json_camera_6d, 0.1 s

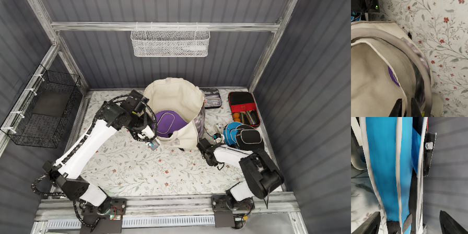R 308 180 964, 78 -9 62, 51 -48 -71, 72. L -101 61 789, 41 32 86, -74 67 10, 9. Camera 970, 1 -57 -82
{"right": {"position": [0.308, 0.180, 0.964], "rotation": [-0.365, -0.871, 0.329, 0.512, -0.483, -0.710], "gripper": 0.072}, "left": {"position": [-0.101, 0.061, 0.789], "rotation": [0.541, 0.669, -0.509, -0.736, 0.669, 0.097], "gripper": 0.009}}

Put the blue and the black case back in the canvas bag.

{"right": {"position": [0.308, 0.176, 0.963], "rotation": [-0.328, -0.906, 0.269, 0.687, -0.424, -0.590], "gripper": 0.081}, "left": {"position": [-0.102, 0.061, 0.789], "rotation": [0.542, 0.669, -0.508, -0.736, 0.670, 0.097], "gripper": 0.000}}
